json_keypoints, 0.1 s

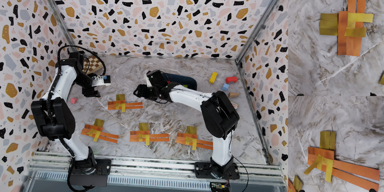R 367 71 113, 33 64 -70, 18 -77 -62, 63. L 352 289 167, 19 -32 -93, -98 -16 -14, 63. Camera -143 18 893, 54 3 -84, 3 -100 -2
{"right": {"points": [327.4, -5.2, 196.9, 359.2, 103.0, 138.6, 373.9, 39.3, 87.4]}, "left": {"points": [329.8, 327.9, 277.9, 312.1, 282.4, 160.8, 392.8, 295.6, 172.6]}}

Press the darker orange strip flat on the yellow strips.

{"right": {"points": [327.3, -17.3, 231.1, 358.1, 93.2, 176.3, 376.3, 30.3, 123.9]}, "left": {"points": [329.4, 330.2, 283.0, 311.7, 284.3, 165.8, 393.6, 297.2, 178.5]}}
